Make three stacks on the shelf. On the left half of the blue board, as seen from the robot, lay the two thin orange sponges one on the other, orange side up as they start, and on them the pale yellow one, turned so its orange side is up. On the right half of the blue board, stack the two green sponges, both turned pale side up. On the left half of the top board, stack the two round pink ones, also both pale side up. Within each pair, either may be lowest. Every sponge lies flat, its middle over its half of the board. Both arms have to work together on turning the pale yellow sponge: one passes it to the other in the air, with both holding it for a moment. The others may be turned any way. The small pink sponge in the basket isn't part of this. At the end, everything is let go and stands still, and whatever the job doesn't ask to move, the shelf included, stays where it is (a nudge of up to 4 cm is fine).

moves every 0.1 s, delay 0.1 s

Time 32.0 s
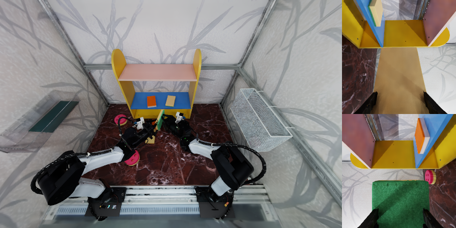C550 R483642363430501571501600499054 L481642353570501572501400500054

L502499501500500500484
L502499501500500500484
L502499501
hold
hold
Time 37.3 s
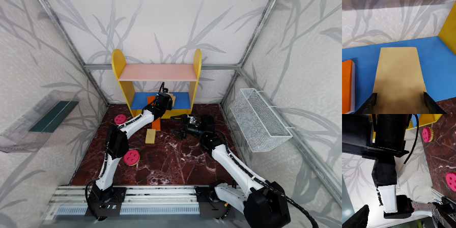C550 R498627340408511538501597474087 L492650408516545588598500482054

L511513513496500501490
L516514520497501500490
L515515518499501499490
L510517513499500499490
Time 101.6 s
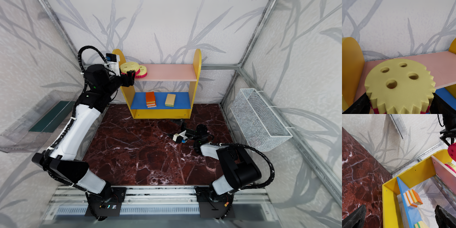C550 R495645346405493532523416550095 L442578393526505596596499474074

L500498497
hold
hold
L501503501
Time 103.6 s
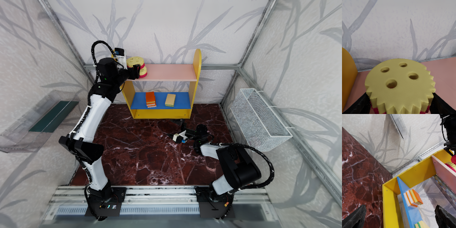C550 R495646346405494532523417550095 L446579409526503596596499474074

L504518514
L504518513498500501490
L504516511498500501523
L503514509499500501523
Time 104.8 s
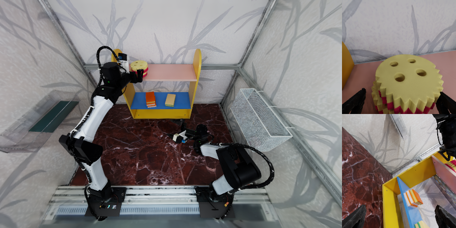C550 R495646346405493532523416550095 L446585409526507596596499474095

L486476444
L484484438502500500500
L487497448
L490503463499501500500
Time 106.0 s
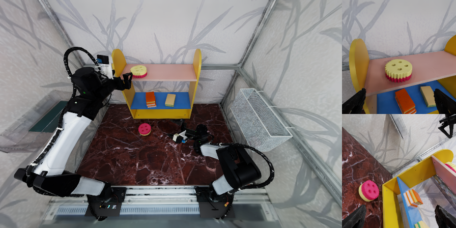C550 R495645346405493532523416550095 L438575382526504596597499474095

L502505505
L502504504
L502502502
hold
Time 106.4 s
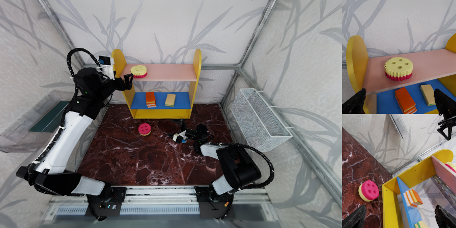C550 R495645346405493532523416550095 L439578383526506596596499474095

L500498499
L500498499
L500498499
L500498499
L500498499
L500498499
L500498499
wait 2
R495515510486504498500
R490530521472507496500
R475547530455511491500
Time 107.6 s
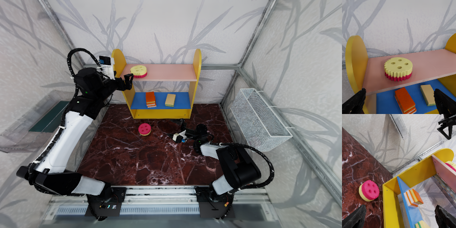C550 R494646347406495533523418553095 L439577384527505596596499473095

R461561534444513487500
R452570529440513481500
R452578523438514475500
R460583521439515470500
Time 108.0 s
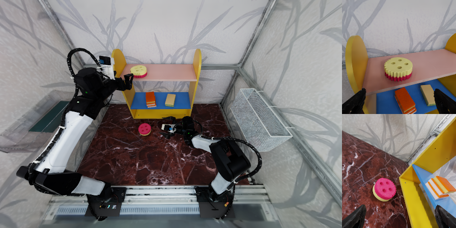C550 R479657357409519536521447582095 L439577384527505596596499473095

R468584519441516466500
R473574519451515468500
R476563516460512471500
R485545505473508479500
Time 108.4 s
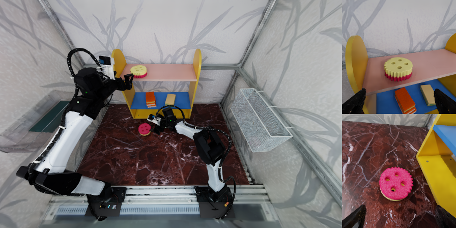C550 R462673370422555528524485596095 L439577384527505596596499473095

R492530499483505485500
R503520491489503490500
R505513492493501493500
R505511493495500496500
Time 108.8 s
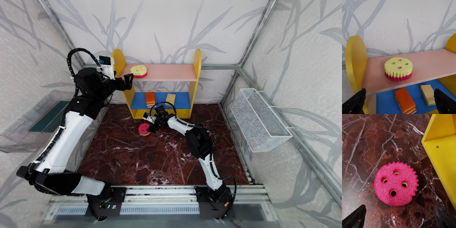C550 R457680373430568522527497596095 L439577384527505596596499473095

R504509494496500497500
R502508496497500497500
R502507496497500497500
R502506497
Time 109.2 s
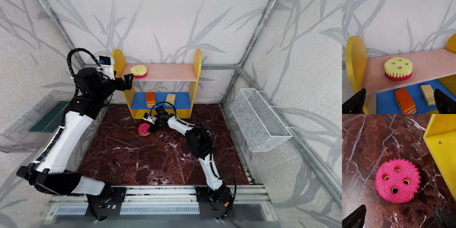C550 R458681372432570521528499596095 L439577384527505596596499473095

R501505497
R500503498
hold
hold
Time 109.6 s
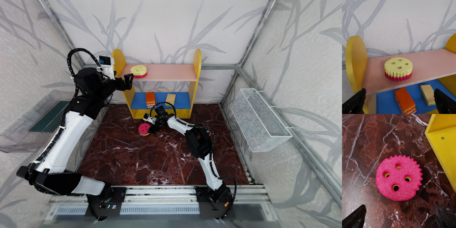C550 R459683371433572520528500596095 L439577384527505596596499473095

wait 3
R495503502501499501500
R491507504502498502500
R482520506502497501500
R475530507502496501500
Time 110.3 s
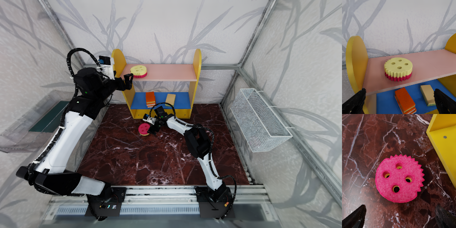C550 R458685371433572519527500596095 L439577383527505596596499473095

R473533507502497502500
R475531506502497502500
R482519506502499502500
R486507508503499502500
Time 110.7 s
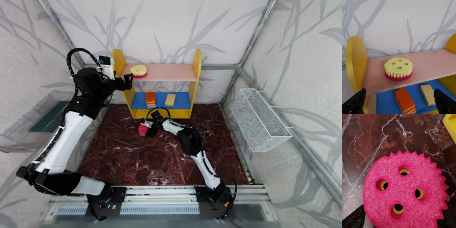C550 R450698372434573515524502597095 L439577383527505596596499473095

R492499507503500503500
R496500504
R498500502
R499500502
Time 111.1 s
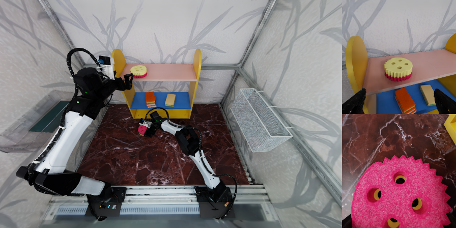C550 R448699373432572516523500597095 L439577383527505596596499473095

R499501502501500501468
R498502501500500501468
R499502501500500501481
R499502501500500500481
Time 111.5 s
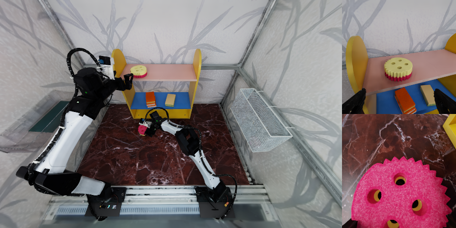C550 R448699373432572516523500597084 L439577383527505596596499473095

R499501500500500500481
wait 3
R501494498499500499490 L508508496495504490500
R503489495497500498490 L517516493489509480500
R497457506507497506490 L529535483479514469500
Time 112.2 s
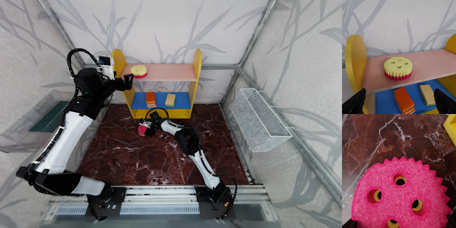C550 R448699373432572516523500597084 L439579383528506596596494473095

R491425516517494515490 L539548475471519461500
R502397524534490525490 L544559465463520456500
R512369527549486534490 L545562460457519454500
R538366518558486535490 L543562454453517455500
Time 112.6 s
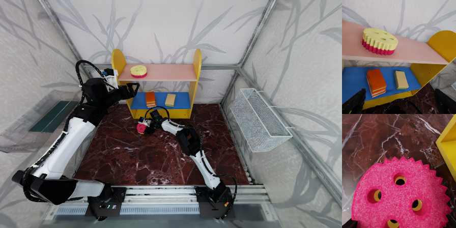C550 R447690375425563521519491598084 L448594376545519587582454467095

R552372509563486534490 L541562450449515457500
R560390486563487528490 L537560447446513459500
R559401469564488524490 L535557445444511462500
R556416455558490518490 L531552456443509465500
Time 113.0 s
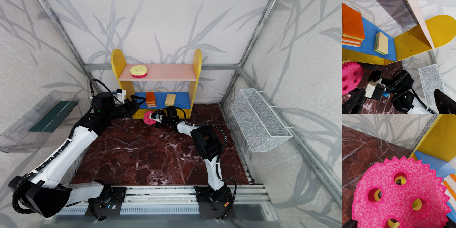C550 R465664378411527536519450585084 L459614361566534567551415492095

R554425449553492514490 L528549466443508468500
R542442457540495510490 L521543483450505475500
R531457466529497506490 L516543495455504481500
R518470481519499504490 L510533501468502488500
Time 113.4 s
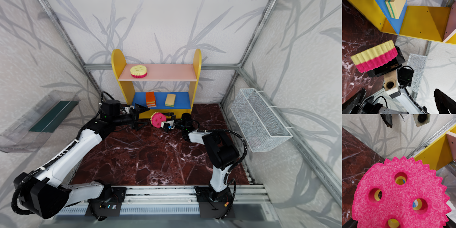C550 R480651365407502536522424561084 L466628352581540544526410535095

R510479487512499502490 L504522501479501493500
R507482492509500502490 L502511498488501496500
R507484493507500501490 L502507498493502498500
R507486494506500501490 L501508500494502499500
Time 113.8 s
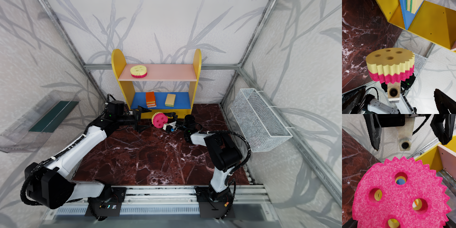C550 R482648363406497535522419554084 L468633353584541536519416551095

R507487494505500501490 L500508500495501499500
R506487495504501501490 L500508501495501500500
R503491497503501501490 L500508501495501500500
R501496499 L500508501496501500500
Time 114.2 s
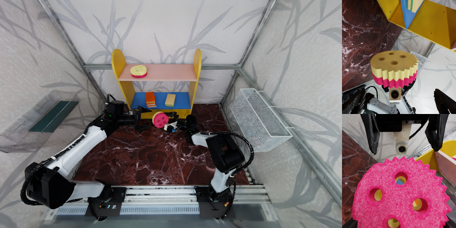C550 R484645361406495534523417550084 L468633353584541535519417552095

L500505500497501500500
R500504501
R500504501 L500498499
R500503501 L500498500
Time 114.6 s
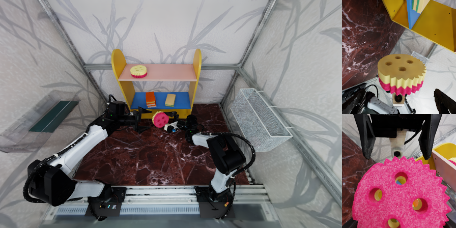C550 R484644361406494534524416549084 L468636352584543533520419555095

R500502501 L500497501
R500502501 L500497501
R500502501 L500497501
R500502501 L500497501
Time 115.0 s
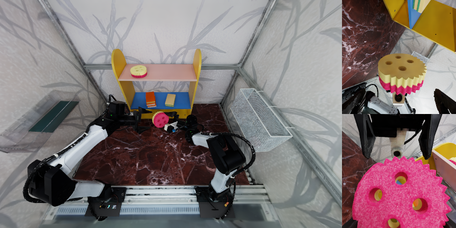C550 R484644361406494534523416549084 L468636352584543532520419555095

R500502501 L500498501
R500502501
R500502501
R500502501
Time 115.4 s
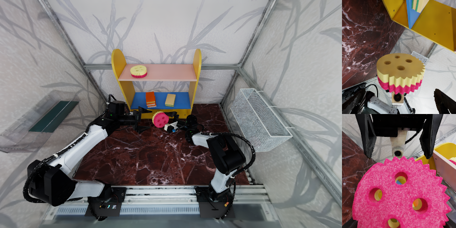C550 R484644361406494534523416549084 L468635352584543533520419555095

R500502501
R500502501
R500502501 L505500505502500500500
R500502501 L510499509504500499500
L522505513504501499500
L531509515504501499500
L533511513502502500500
L529510511
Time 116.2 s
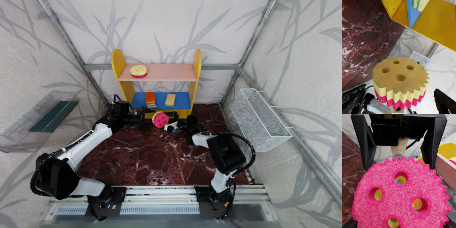C550 R484644361406494534523416549084 L474639355585542531521419554095

L517504509
L511500505502499500500
L506499503
L504500503
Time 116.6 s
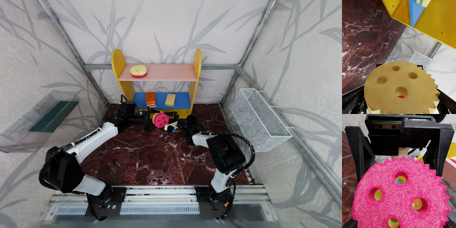C550 R484644361406494535523416550084 L479641357586542530522418554095

L504501501501499500468
L504501501501499500468
L504501501501499500481
L503501501501499500481
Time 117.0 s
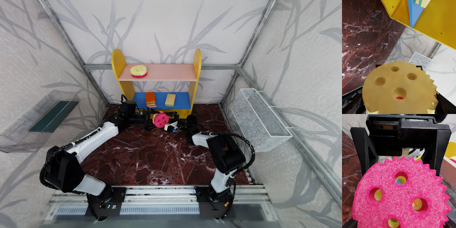C550 R484644361406494535524416550084 L479641357585542530522418553084

L503501501501500500481
L502501500
hold
hold
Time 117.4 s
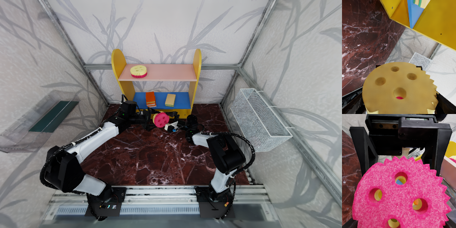C550 R485644362407495535524416549084 L480641358585542531521418553084

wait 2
R498499499
hold
R499499499
hold
R499499499
R499499499500499500514
R500499498500499500513
R500499498500499500511
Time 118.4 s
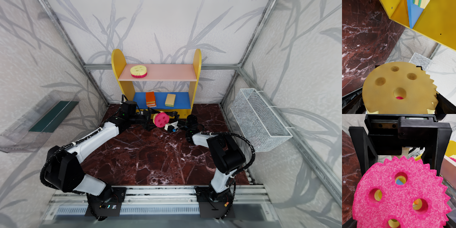C550 R485645362407495535524417550090 L480641358585542531521417552084

L498501499
R504498496503498500500 L496502498
R506497493503497500500 L496502497
R522498487503497500500 L491501497500500503490
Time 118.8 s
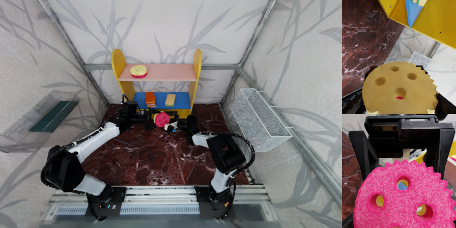C550 R484644361406495535524417551095 L481641358586541531521417552084

R537500480503496499500 L485498497503500504490
R551499469502498499500 L476486507517499510490
R555495461503499500500 L469473518530497515490
R543493458504499500500 L464454529544495521490
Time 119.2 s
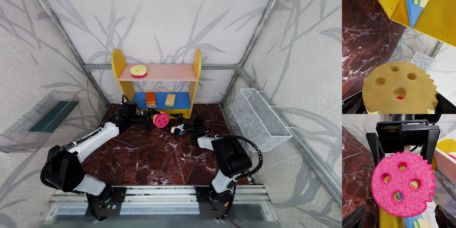C550 R496647356406496535523418552095 L479642358584543532526415547084

R531494461504499500500 L464438537553495526490
R517496475503499500500 L461426540558493531490
R509498486 L457423539559491535490
R505499495 L452424533556488539490
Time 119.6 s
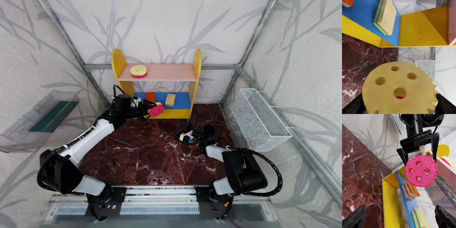C550 R505645345406495535523417551095 L471627369574539555544410504084

R505500497 L448422529554486542490
R505500498 L443418523551483545490
R504500498 L439415518549480547490
R503499498 L439414510544478546490
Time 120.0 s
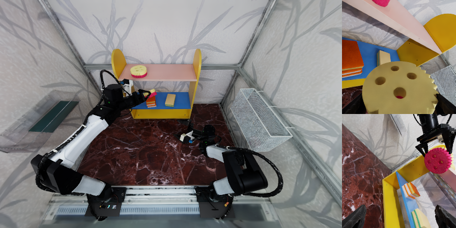C550 R505645345406495535523417551095 L461607380556527578573440468084

R502498498 L440414504540478544490
R501498498 L450427512530481533490
L459441522521484523490
L471467529511488514490
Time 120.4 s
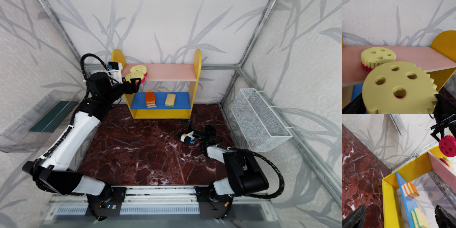C550 R506645345406495535523417550095 L448582384536507593592483465083

L480494533503491509490
L486508523498493506490
L488503510499495504490
L488493499500495503490
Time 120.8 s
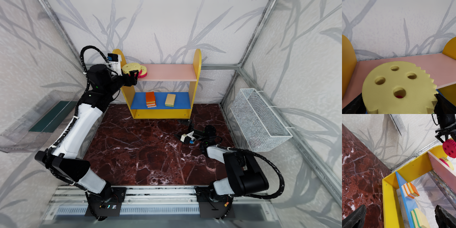C550 R506645344406495535523417550095 L445580394531505595595493470083

L487487495502496502490
L487487496502496501490
L488489496501496501490
L489490496501496501490
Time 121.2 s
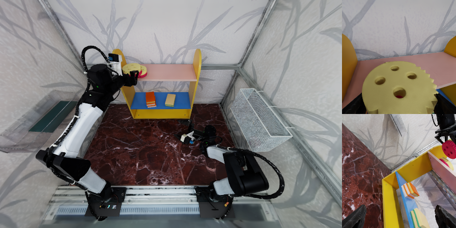C550 R506645344406495535523416550095 L444579394530505595595494471083

L492493496501497501490
L496497497
L497499497
L499498497
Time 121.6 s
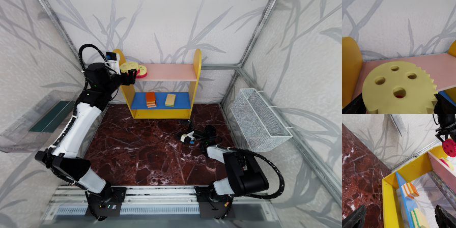C550 R506645344406495535523416550095 L442578394527505596596495473083

L499497497
L500497497
L500498498
hold
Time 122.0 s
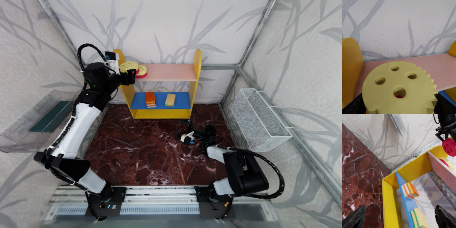C550 R506645344406495535523416550095 L442577393527505596596495474083

L501502501
L501503502
L501503502
L501503502
L502503506
L503503511
L506505524500500499490
L509507537
L512512547
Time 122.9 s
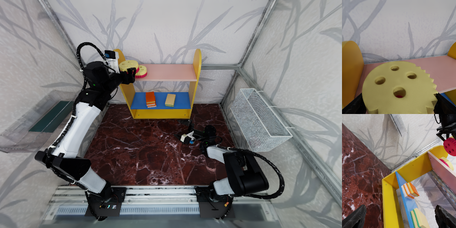C550 R506645344406495535523416550095 L442575395527503596596495474083

L513514551499500498490
L511513544500500498490
L509511536502500498490
L506514525
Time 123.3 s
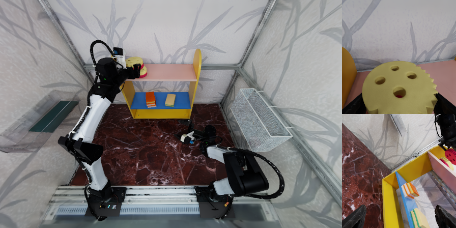C550 R506645344406495535523416550095 L446578409527502596596495474083

L505516518500500498490
L504513513
L503514512499500499490
L503515511498500499514
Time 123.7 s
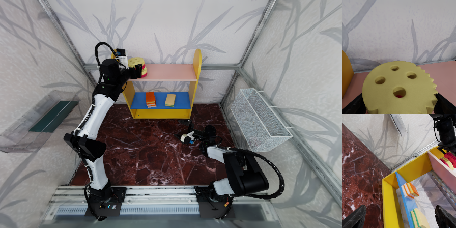C550 R506645344406495535523416550095 L447580413527501596596495473083

L503513509498500499514
L502513509498500499511
L503512509
L502512507
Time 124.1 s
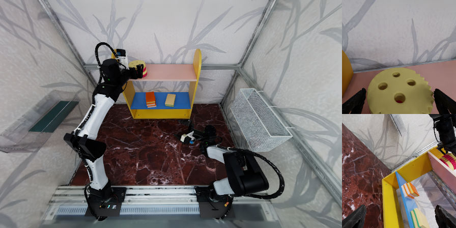C550 R506645344406495535523416550095 L447580413527501596596495473095

L501511504
L501511501
L500508497
L499499494
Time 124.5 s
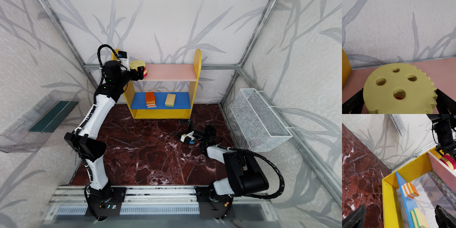C550 R506645344406495535523416550095 L447585414527504596596495474095

L498490491503500498500
L498485492504500497500
L499487494504500498500
L499490497503500498500
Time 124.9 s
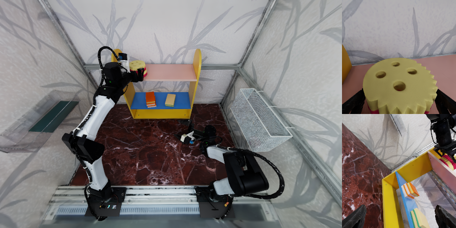C550 R506645344406495535523416550095 L447585412527505596596495474095

L500494498
L500496499
L500496499
L500495498
